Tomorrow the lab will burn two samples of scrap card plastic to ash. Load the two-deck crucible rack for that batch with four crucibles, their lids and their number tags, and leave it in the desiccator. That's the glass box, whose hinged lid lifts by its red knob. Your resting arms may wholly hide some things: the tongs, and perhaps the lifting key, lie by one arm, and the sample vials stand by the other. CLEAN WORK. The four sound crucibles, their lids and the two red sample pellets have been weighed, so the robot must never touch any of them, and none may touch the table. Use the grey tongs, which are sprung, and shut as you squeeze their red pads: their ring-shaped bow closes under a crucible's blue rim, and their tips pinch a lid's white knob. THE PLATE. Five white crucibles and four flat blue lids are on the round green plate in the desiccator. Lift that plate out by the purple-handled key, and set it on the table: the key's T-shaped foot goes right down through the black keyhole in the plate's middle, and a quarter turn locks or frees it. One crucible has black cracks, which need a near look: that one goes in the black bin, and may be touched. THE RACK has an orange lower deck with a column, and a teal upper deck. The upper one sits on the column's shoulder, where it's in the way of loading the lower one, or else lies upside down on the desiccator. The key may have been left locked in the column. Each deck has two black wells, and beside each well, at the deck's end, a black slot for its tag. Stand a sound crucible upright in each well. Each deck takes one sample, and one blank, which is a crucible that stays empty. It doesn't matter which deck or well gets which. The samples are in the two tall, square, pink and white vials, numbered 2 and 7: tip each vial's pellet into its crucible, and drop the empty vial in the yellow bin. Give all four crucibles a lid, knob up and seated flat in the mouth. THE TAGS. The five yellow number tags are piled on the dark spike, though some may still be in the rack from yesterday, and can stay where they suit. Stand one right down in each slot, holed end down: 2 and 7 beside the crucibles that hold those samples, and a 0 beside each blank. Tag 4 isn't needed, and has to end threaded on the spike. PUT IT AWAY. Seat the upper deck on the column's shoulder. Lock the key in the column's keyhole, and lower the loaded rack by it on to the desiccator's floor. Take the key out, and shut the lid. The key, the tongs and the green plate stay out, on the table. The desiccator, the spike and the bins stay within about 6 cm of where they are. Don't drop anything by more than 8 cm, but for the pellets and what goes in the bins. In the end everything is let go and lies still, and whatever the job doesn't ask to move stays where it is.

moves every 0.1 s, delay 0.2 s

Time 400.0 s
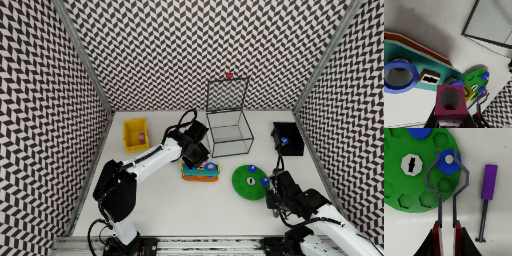C551 R582705321503592539600500493027 L513689354537591516577460550023

L476512472486499512500
L479510475488500510500
L481508478490500509500
L484506482492500507500
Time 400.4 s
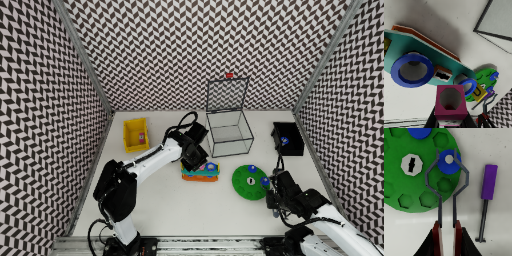C551 R582705321503592539600500493027 L511691351533594511578466552023

L487505485493500506500
L490503489495500505500
L493502492496500503500
L496500496
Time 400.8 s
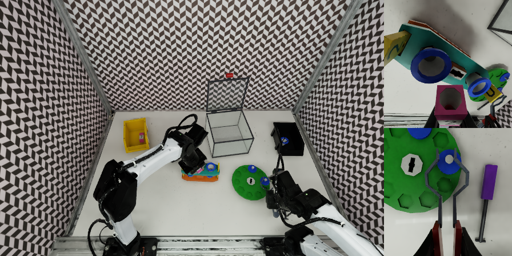C551 R582705321503592539600500493027 L508693347528596506580473554023

L499499499
hold
L501499502
L502498502
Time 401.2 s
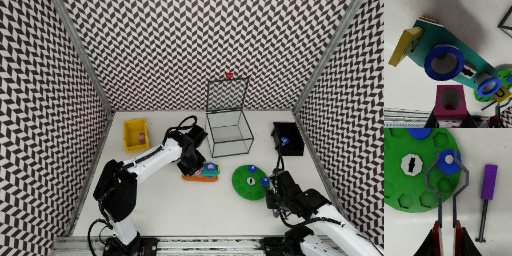C551 R582705321503592539600500493027 L506693345526597503580477555023

L502498502
L503497502495500495500
L503495502489499491500
L504494501484499487500
L503495499481500485500
L504495495486502488500
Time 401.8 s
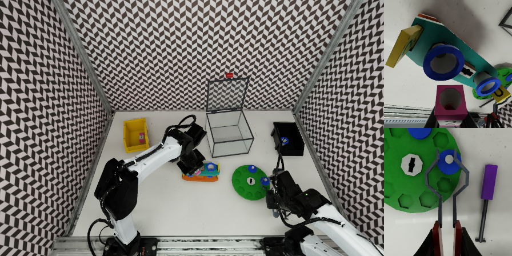C551 R582705321503592539600500493027 L506693346529596498579477558023

L505495493491503491500
L505495493496503494500
L505495495498502496500
L504496497499502497500
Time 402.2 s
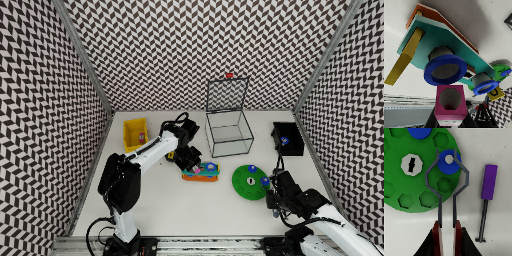C551 R582705321503592539600500493027 L506693347538592487575478562023

L503496497499502498500
L502496499
L502497500
L501498500
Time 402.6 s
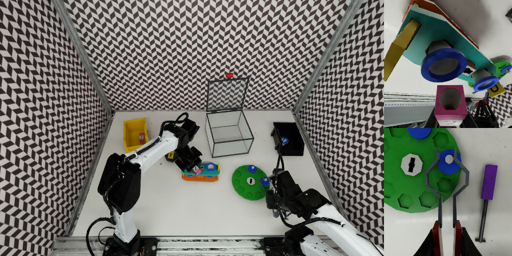C551 R582705321503592539600500493027 L507692346540591485576477561023

hold
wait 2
L500500500498500498500
L500499499495500496500
L501499499493500495500
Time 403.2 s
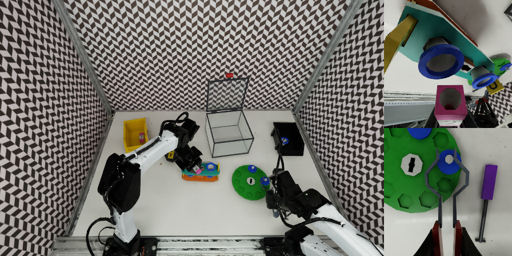C551 R582705321503592539600500493027 L507691346541590484576476561023

L500499499492500494500
L500500499491500494500
L500499498491500494500
L500498499491501494500
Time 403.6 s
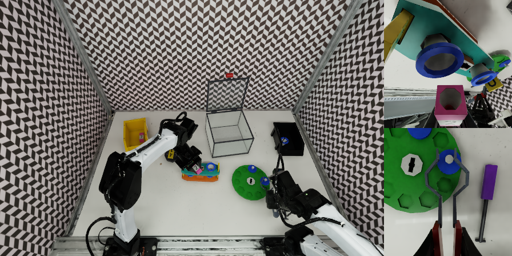C551 R582705321503592539600500493027 L507691346545587479575476562023

L500498498491501493500
L499498498491500493500
L499498497490500493500
L500497498490500493500
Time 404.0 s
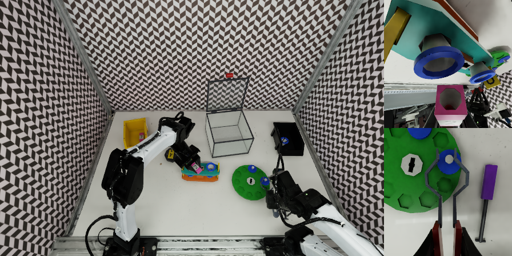C551 R582705321503592539600500493027 L507690346550582473574476563023

L500497498490500493500
L500497497490500493500
L499497497490500493500
L500497497492500495500
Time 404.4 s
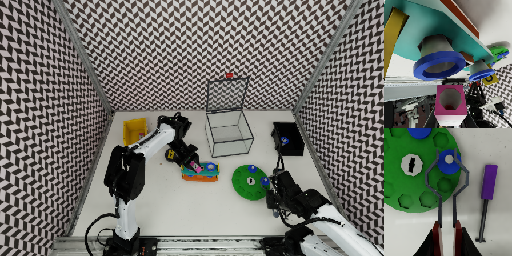C551 R582705321503592539600500493027 L507690347555577467572477565023

L500498497494500497500
L500498496496500498500
L500499496496500499500
L500500497497500499500
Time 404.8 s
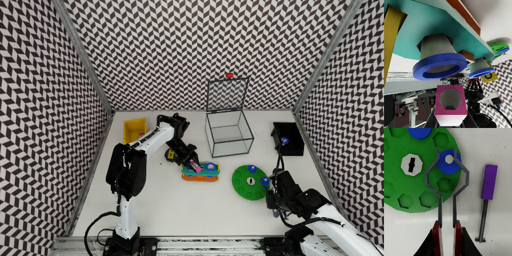C551 R582705321503592539600500493027 L507689347558572463571477566023

L500500497497500500500
hold
hold
hold
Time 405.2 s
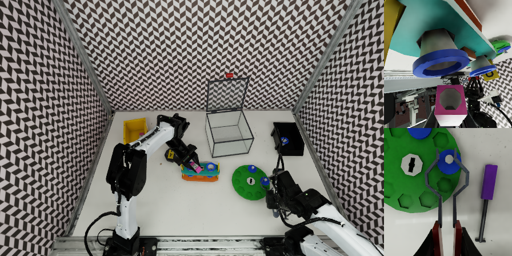C551 R582705321503592539600500493027 L507689346558571461571478566023

hold
hold
hold
R502504499 L500493500507500505500
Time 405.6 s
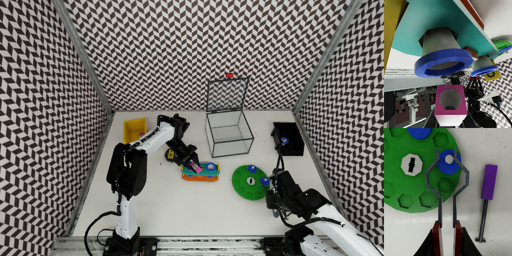C551 R582705321503592539600500493027 L507689346558571460571479567023

R504508498 L501486499513500510500
R503508498 L501480499520500515500
R502508497 L501473500525500516500
R500506498 L497468504528500517500
R499505498 L491469510528499517500
R499506498 L477477520526499516500
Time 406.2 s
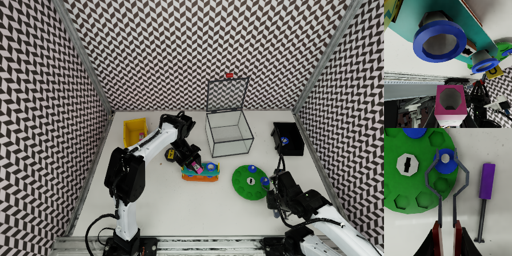C551 R583706321504592540600500492027 L508685344548582469576479562023

R499506498 L465483526524500516500
R499505498 L459487528521502514500
R499502499 L455489531521503513500
L455490531520505511500
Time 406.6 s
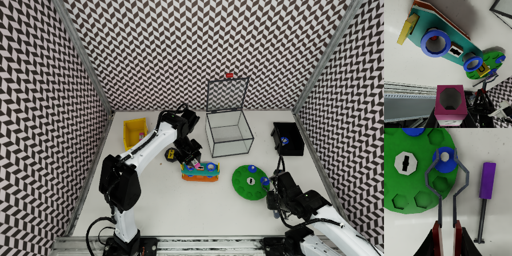C551 R584707320504592539600499492027 L504680348536592487580477556023

L455490530520506511500
L465489524518506509500
L465491523517506509500
L464492525518506508500
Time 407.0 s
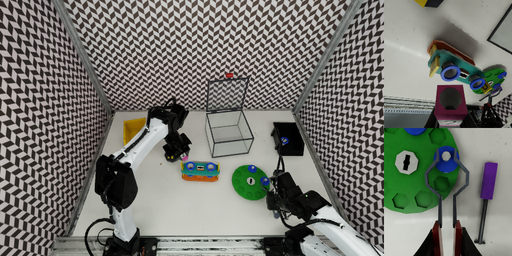C551 R583707320503592539600500493027 L491680357526596497583479552023

L459494530519506509500
L465494526517505508500
L467495526517506509500
L466496527518506509500
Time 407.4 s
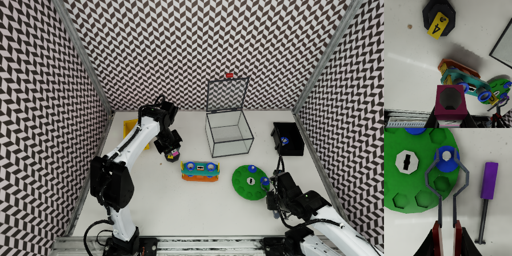C551 R583707320503592539600500493027 L481681363521598506586479546023

L461497530518506509500
L465494527517504508500
L466493529518505509500
L466494530518506509500
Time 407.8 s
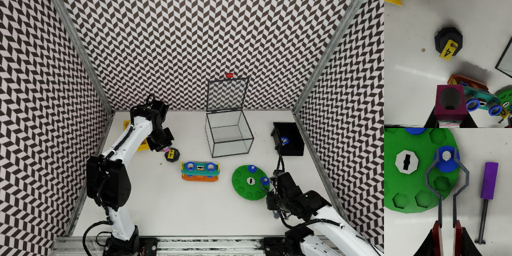C551 R583707320503592539600500493027 L471683370516598513589480541023

L462495532519506510500
L466493529518504509500
L466494530518504510500
L467494531519505510500
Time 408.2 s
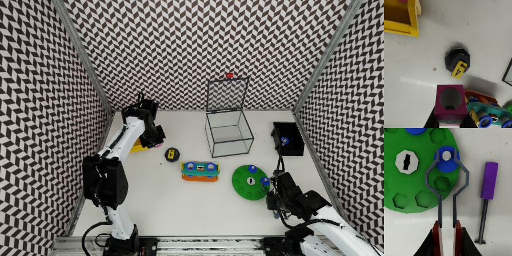C551 R583707320503592539600500493027 L461685377511597522592481535023

L462495535520506511500
L466494530518504510500
L466493532518504511500
L466495534519505511500
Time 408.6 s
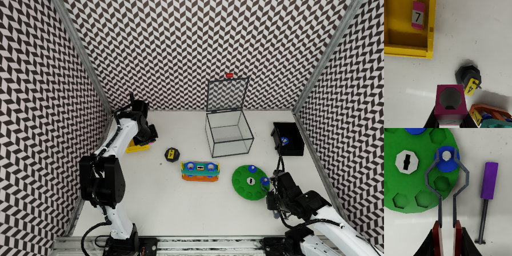C551 R583707320503592539600500493027 L451688383507595531594483530023

L462499536519505512500
L466500531517504510500
L467502533517504511500
L468505535517505512500
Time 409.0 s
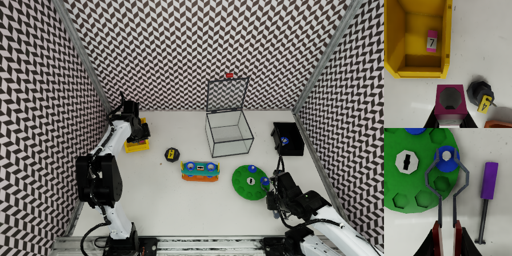C551 R583707320503592539600500493027 L442689390503591542596485525023

L466507535517505512500
L468506533516504511500
L474504529516504510500
L480501527517504510500
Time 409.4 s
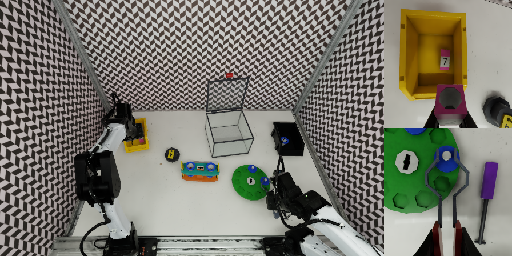C551 R583707320503592539600500493027 L432693396499586550598490520023

L484501523516503509500
L486500522514502508500
L487498520513502507500
L488496519512501507500
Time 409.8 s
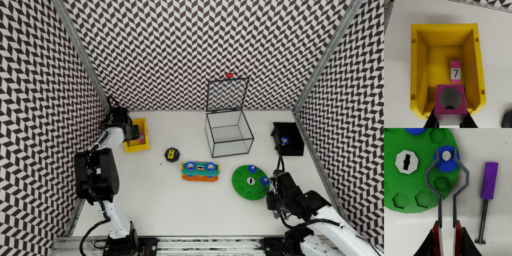C551 R583707320503592539600500493027 L427697400496582557599494516023

L489497516512501506500
L489497515511501506500
L489498514511501506500
L491497513510500505500
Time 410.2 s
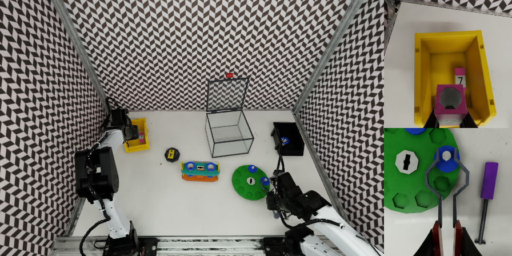C551 R583707320503592539600500493027 L424698403494578562599497513023

L493495512509500504500
L495493511508500504500
L495492510507500504500
L496493508507499503500
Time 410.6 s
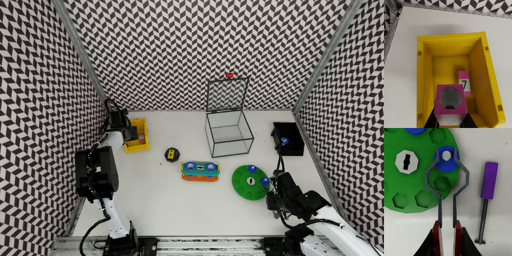C551 R583707320503592539600500493027 L423700404494576564599498512023

L496493508506499503520
L496494507506499503520
L496493506505499502513
L497495504503499502500
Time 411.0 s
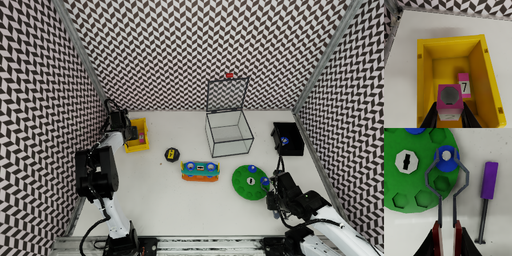C551 R583707320503592539600500493027 L423699405493575566599498512035

L498496502
L499498501
hold
hold
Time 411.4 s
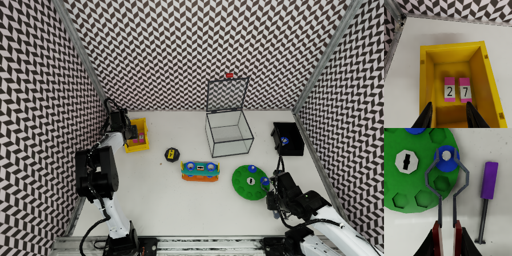C551 R583707320503592539600500493027 L422698407492572569599500512042

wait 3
R500503500
R500506501
R500506501
R499506503
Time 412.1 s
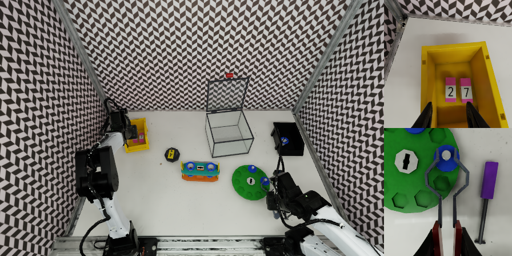C551 R583708320503592539600499493027 L422698407491572569599500513042

R498505504
R498505504
R498502504
R497499505
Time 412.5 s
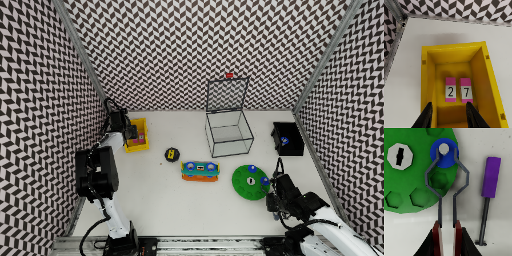C551 R584710319504593538600499493027 L422698407491572569599500513042

R497498505
R498498505
R498498504 L500498501
R498498503 L500498501
